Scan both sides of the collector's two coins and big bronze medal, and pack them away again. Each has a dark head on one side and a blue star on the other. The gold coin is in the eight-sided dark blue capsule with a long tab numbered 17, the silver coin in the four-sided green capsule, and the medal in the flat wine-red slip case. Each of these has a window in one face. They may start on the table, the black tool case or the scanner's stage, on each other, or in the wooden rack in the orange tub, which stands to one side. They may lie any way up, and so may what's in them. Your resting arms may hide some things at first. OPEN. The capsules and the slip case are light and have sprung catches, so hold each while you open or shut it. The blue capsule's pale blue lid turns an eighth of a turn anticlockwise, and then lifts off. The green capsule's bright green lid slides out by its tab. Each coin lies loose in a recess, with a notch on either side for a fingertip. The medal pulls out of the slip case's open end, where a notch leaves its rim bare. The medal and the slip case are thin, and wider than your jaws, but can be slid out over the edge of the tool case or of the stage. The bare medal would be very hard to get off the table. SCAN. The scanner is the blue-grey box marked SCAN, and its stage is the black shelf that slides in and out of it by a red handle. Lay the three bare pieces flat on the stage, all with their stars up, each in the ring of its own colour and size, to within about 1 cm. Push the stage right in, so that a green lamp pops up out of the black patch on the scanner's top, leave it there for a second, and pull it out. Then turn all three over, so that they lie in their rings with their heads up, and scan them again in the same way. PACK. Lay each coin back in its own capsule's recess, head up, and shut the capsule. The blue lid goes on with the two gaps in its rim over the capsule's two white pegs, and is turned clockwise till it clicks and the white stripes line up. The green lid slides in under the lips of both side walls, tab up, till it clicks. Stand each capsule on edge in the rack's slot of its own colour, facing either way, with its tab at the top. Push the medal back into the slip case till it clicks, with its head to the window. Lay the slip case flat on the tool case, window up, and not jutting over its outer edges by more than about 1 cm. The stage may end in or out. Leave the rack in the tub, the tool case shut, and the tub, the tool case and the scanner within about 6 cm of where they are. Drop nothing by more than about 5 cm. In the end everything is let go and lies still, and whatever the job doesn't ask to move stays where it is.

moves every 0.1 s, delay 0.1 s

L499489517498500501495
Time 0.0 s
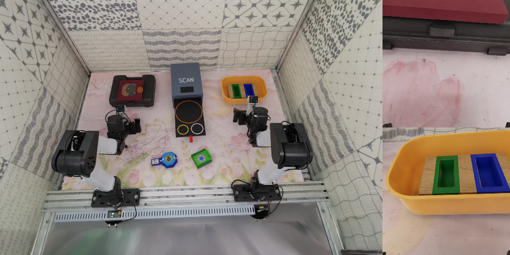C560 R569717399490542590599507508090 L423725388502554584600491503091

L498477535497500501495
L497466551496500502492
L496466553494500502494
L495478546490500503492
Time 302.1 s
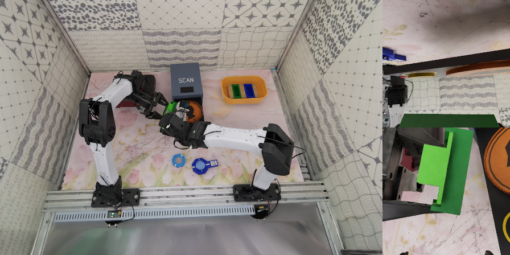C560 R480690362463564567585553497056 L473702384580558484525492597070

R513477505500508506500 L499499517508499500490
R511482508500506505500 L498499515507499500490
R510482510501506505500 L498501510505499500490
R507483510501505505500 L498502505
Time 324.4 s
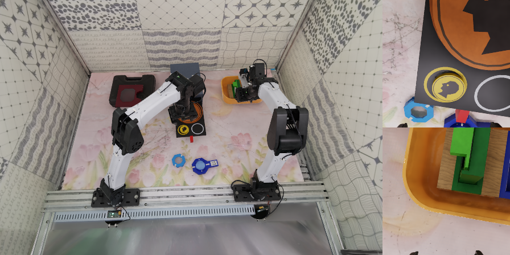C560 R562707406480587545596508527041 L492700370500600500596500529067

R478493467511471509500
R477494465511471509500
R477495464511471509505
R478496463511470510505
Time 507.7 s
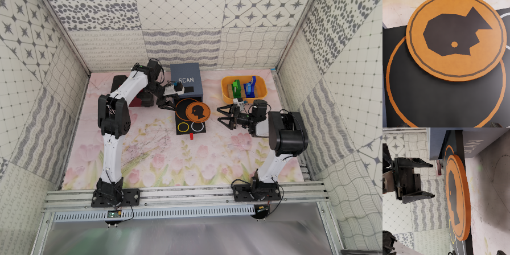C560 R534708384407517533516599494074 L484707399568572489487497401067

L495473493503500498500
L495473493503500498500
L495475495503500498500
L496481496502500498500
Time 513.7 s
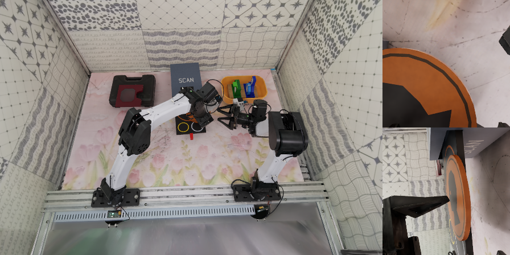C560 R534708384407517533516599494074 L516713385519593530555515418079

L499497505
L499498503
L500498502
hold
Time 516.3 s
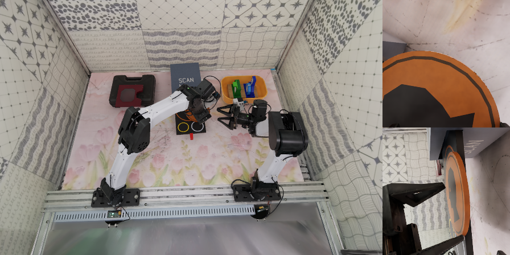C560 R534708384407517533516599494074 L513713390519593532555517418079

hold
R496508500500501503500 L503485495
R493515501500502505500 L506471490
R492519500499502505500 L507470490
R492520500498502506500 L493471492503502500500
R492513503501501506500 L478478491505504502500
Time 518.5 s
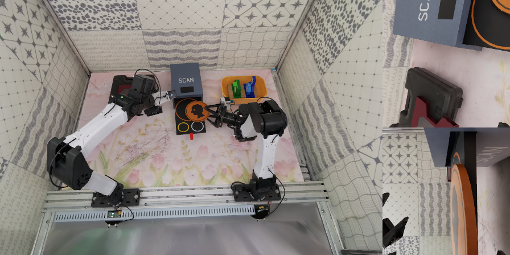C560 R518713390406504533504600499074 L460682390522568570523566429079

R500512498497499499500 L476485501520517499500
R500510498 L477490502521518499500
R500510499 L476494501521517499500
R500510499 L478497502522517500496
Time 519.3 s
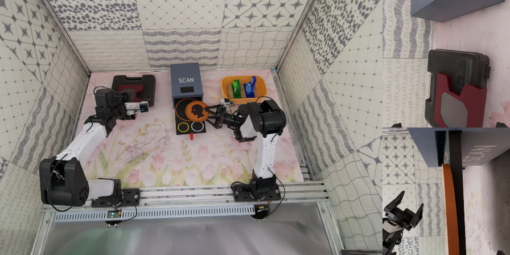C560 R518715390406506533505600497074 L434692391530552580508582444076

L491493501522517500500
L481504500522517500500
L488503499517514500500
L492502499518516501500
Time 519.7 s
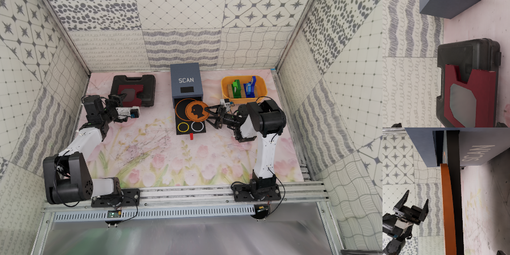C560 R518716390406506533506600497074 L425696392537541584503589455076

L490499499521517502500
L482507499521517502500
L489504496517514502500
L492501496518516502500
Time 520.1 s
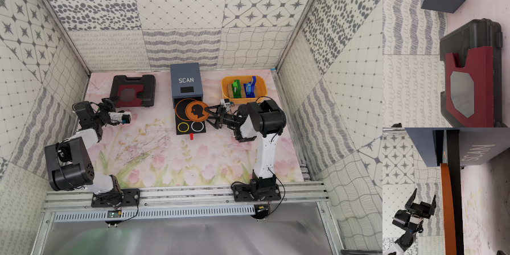C560 R518716390406506533505600497074 L415702394543532585498594466076

L490499496521517503500
L484507496520516503500
L488504494517514502500
L495495494517514503500
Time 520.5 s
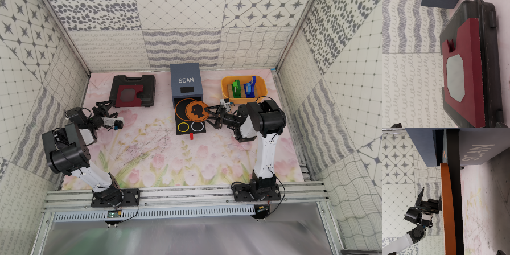C560 R518716390406506533505600497074 L407708394548524584496597475076

L498490496517514503500
L496493497515512503500
L496496496513511503500
L499495495511510502500
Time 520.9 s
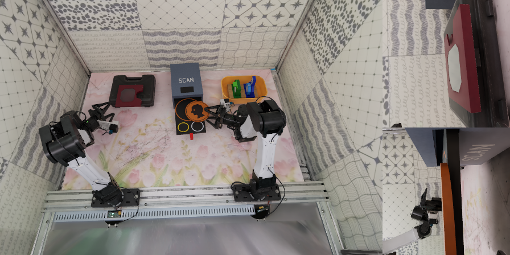C560 R518716390406506533505600497074 L403710394553516583491599486076

L501494495510509502500
L502494496508509501500
L502495495507508501500
L501497495507508501500
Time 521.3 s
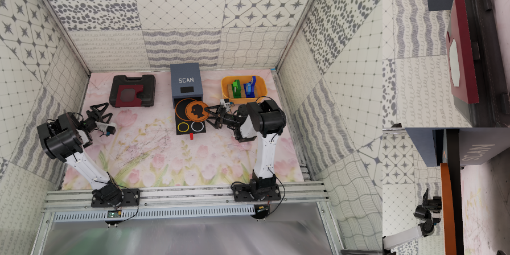C560 R518716390406506533505600497074 L401710394556513582489599492076

L501498495506507501500
L503498495505506500500
L506495495504506500500
L507494494503505500500
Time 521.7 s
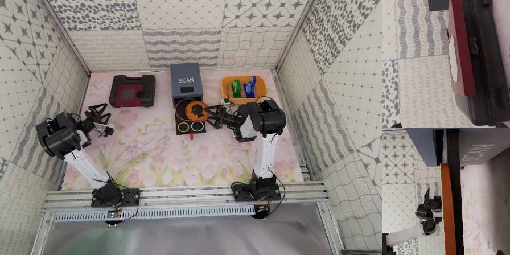C560 R518716390406506533505600497074 L399711394557511581488599495076

L507494494502505500500
L507495494502505499500
L507495495502505499500
L506495495502504499500
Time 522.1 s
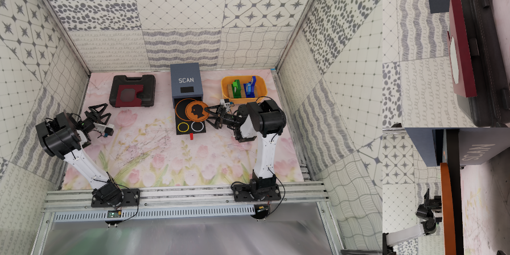C560 R518716390406506533505600497074 L400711394559510580488599497076

L505496497
L503497498
L502499498
L502500499
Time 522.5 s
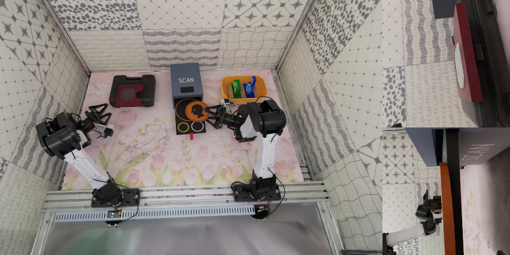C560 R518716390406506533506600497074 L401710393561508579488599499076

hold
hold
R500499500500500500460
R500498500500500500460
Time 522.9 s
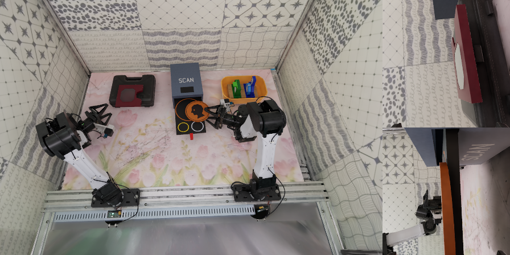C560 R518716390406506533506600497056 L401710393561508579489599498076

R500497500500500500460
R500495500500500500465
R500494500500500500474
R500493500501500500495
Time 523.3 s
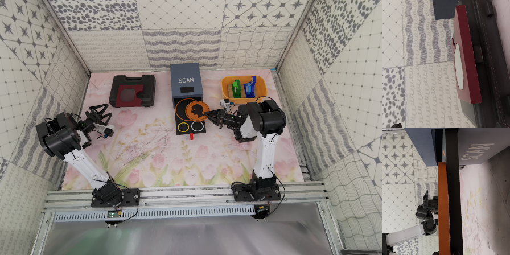C560 R518715390406506533505600497006 L401710393561508579489599498076

R500493500500500500495
R500492500500500500495
R500492500
R500492500
R500493500
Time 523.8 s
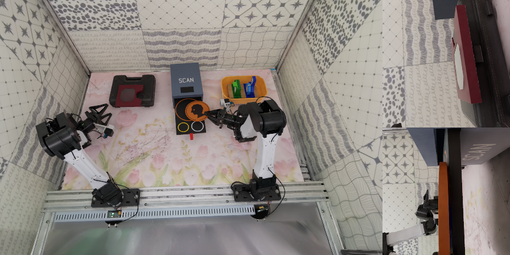C560 R518715390406506533505600497006 L401710393561509579489599498076

R500493500
R500493500
R500494501
R500494501
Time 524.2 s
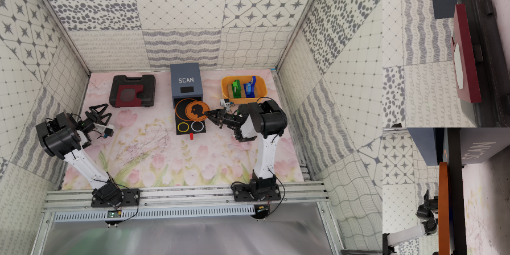C560 R519715390406507533506600495006 L401710393561509579489599498076

R500495501
R500495501
R500495501
R500495501
R500495501
R500496501
R500496501
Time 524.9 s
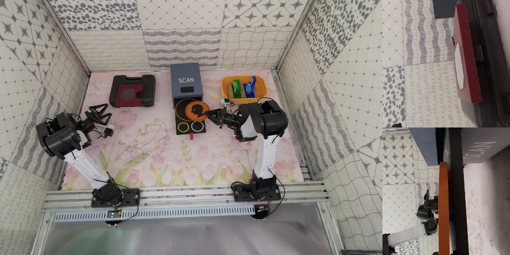C560 R519714390406507533506600495006 L401710393561509579489599498076

R500497501
R500497501
R500497501
R500498501
hold
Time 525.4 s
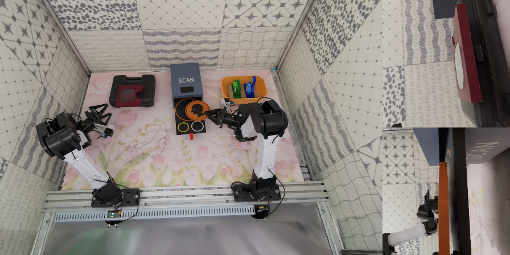C560 R519714390406506533506600496006 L401710393561509579489599498076

hold
hold
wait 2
L507509505498501497500
L513518510497502494500
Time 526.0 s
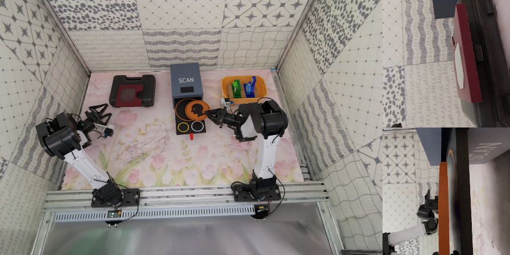C560 R518714390406506533505600497006 L401710393561508579489599498076

L516525514496502492500
L515531516495502491500
L511519518498500494500
L509507521501499497500
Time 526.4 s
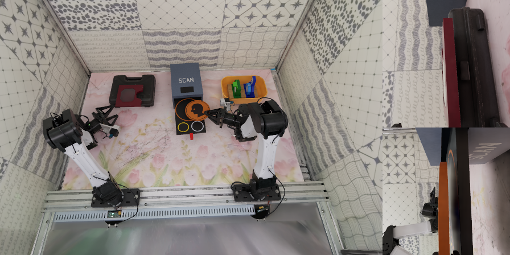C560 R518714390406506533505600497006 L407718397564507576497600494076

L511501522502498499500
L512502523
L512506522
L510508520499498498500
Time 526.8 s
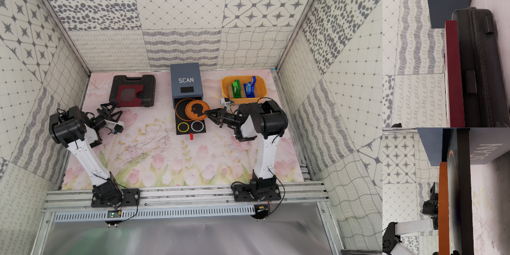C560 R518714390406506533505600497006 L412716403564505576496600497076

L506509516498498498500
L504510514498498498500
L503510512497498498500
L504510512497498498500
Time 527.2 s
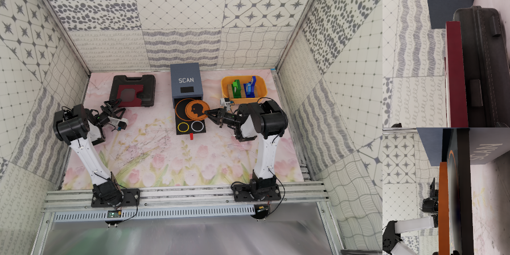C560 R518714390406506533505600497006 L414717407564505577496600497076

L505511511497498498500
L504512510497499498500
L501512508497499498500
L499511506497499498500
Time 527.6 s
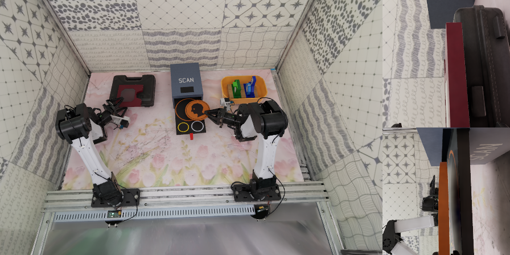C560 R518714390406506533505600497006 L416717408564505577497600496076

L496508503499499499500
L494507502500499500500
L495507501
L497508501
L497507502
L497508502
L497508502
L497508501
L497507501
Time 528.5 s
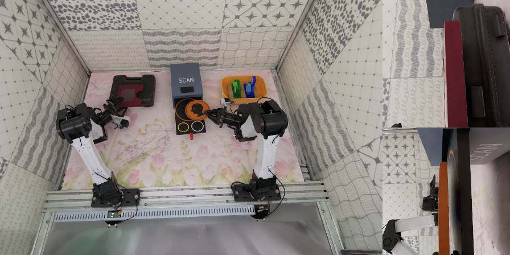C560 R518714390406506533505600497006 L415718409563505577497600496076

L498503501
hold
hold
hold
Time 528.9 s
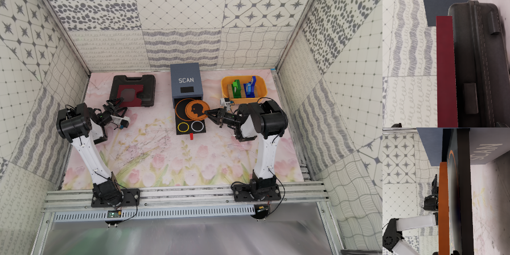C560 R518714390406506533505600497006 L415719409563505577497600496076

hold
L501500500500501500460
L500499500499501500460
L500498500499500500460
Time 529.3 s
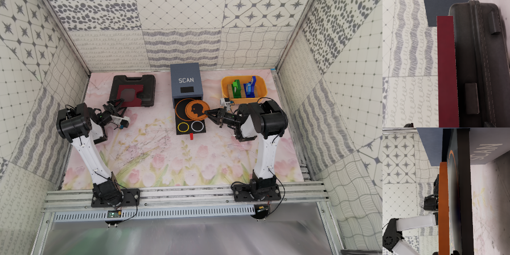C560 R518714390406506533505600497006 L415718409564505577497600497037

L500497499499500500463
L500496499499500500472
L500496499499500499488
L500496499498500499488
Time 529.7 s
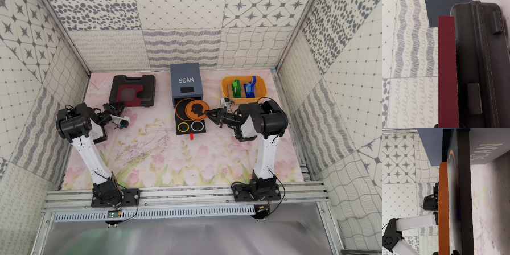C560 R518714390406506533505600497006 L415718409564504577496600498013

L500495499498500499488
L500495499
L500495499
L500495499
L500495499
L500495499
L500496499
L500497499
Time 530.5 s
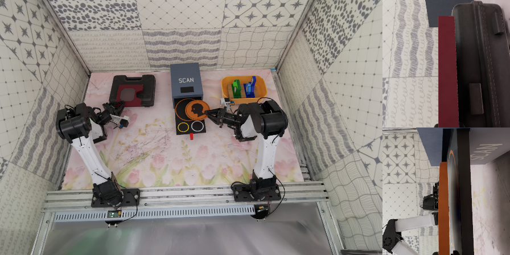C560 R518714390406506533505600497006 L415717409564506577497600495013

L500497499
L500497499
L500498499
L501498500
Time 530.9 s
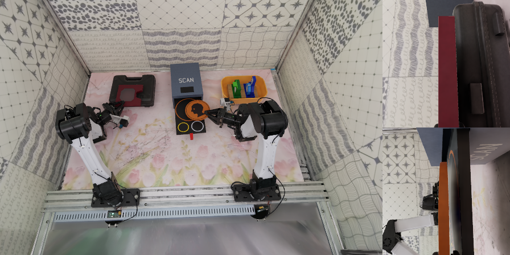C560 R518714390406506533505600497006 L415717409564506577497600495013

hold
hold
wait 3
R500487500 L502483500
R500474500 L503467499
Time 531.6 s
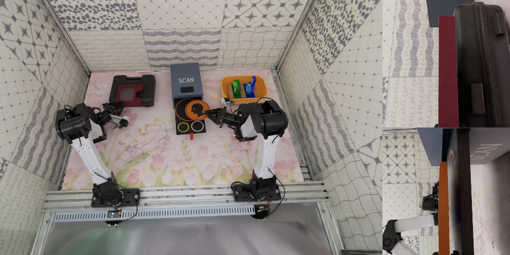C560 R518714390406506533506600497006 L415717409564506577498600495013

R504464497500501501495 L516463494501502500490
R507457494502501502495 L528468491501505500490
R510464491 L537484488499507499490
R512473485498501502495 L542495488496508498490
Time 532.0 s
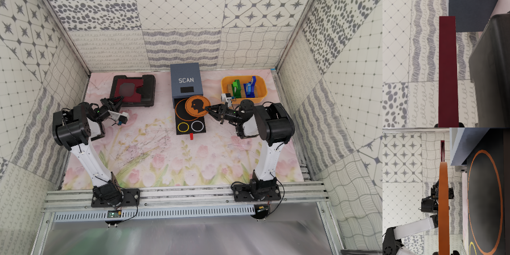C560 R519701389406504533504600501006 L421704406567503574496600499013

R514477482497501503495 L540494488497507498490
R513476480498500504495 L538489488499507498490
R502481487498499503495 L538486489500506499490
R493488493 L539486489501506499490
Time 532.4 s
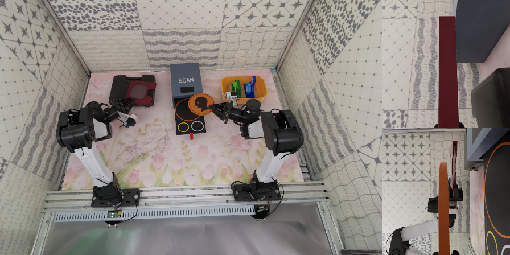C560 R523694385406501534501600500006 L437701401575503566498600498013

R486494498 L539486489501506499490
R488497500 L539487489500506499490
R493496502 L537487489500506499490
R499495504 L535488490500505499490
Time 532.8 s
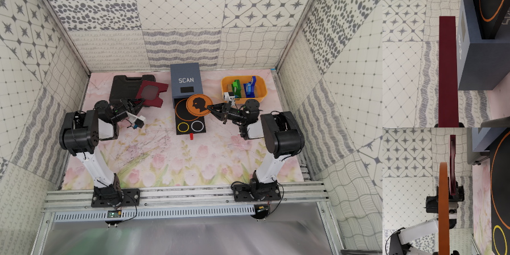C560 R520694384405502531501600498006 L451696396582501558499600499013

R501494505501503501495 L524492494
R500494504 L520495496499502499490
R500494504 L517496498499501499490
R500494503 L516495498500501499490
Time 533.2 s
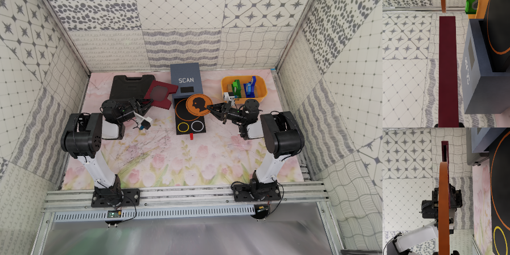C560 R520694385406502533501600497006 L458695394584501553500600499013

R500495502 L515494498500501500490
R499495500 L513494498
R499496499 L510495499500500500490
R499496499 L509496500
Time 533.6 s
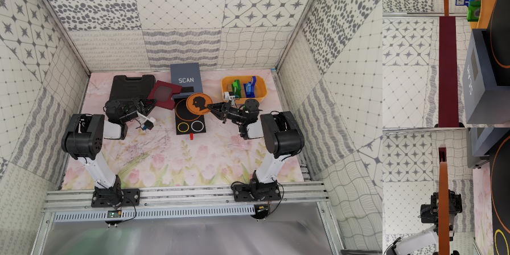C560 R520694385406502534501600497006 L462693393586500551500600500013

R500496499 L509498501500500500490
R500497499 L509498501
R500498500 L508497501500500500490
L505497502
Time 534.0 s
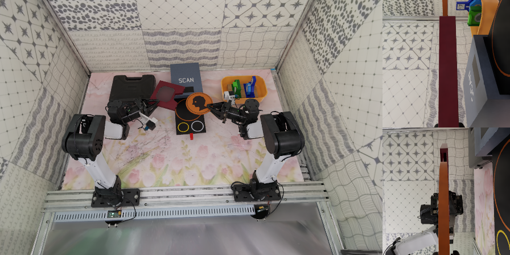C560 R520693385406501534500600499006 L465693392587500550500600499013

L503497503
L502496503
L502496503
L502496503
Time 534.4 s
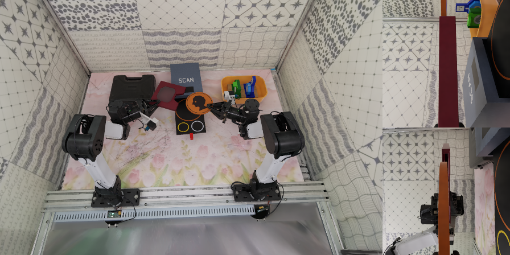C560 R520693385406501534500600499006 L465693392587501550500600499013

L501497504
L501498503
L500498503
L500497503
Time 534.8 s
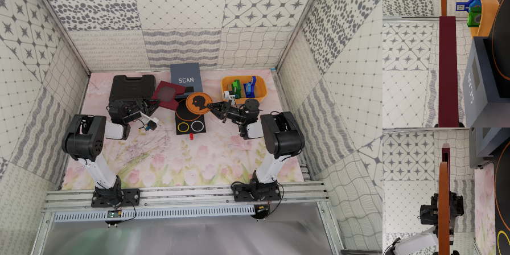C560 R520693385406501534500600499006 L465693392586501550500600498013

L500497502
L500497502
L500498501
hold
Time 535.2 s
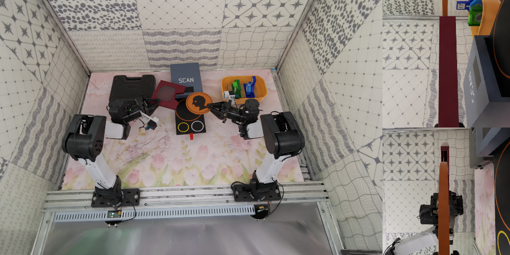C560 R520693385406501534500600499006 L465692392586501551500600499013

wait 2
R497500502499499500495
R494500505
R491500507498498501495
R490504506497498501495
R492509506495498500495
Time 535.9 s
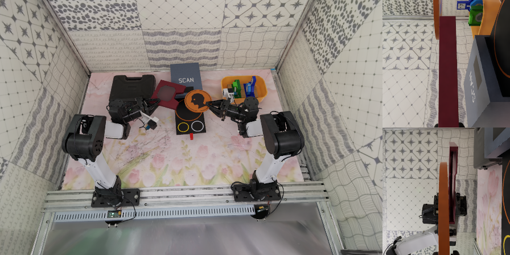C560 R517690387405499531499600502006 L465692393586501551500600499013

R493510506495499500495
R493508506496499500495
R492508506495499500495
R495510505495500500495
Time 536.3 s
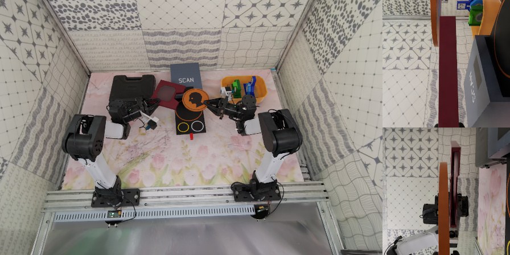C560 R515689388404498530499600502006 L465692393586501551500600499013

R497510504495500500495
R499511503495501500495
R500510503495501500495
R500509503496501500495
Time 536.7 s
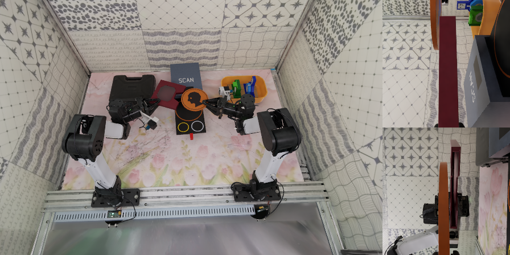C560 R515690388404498529499600501006 L465692393586501551500600499013

R500509503496501500495
R500508503497501500495
R500505502
hold
